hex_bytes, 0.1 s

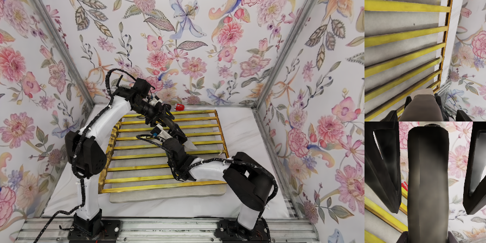R -29 625 501, -6 9 99, 64 -76 11, 31. L -59 597 522, 75 66 3, 66 -75 10, 58. Camera 842, 1 75 66, 100 -1 0

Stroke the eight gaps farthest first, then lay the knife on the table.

800800800800800800FFF7FE7FC8048008008005EA
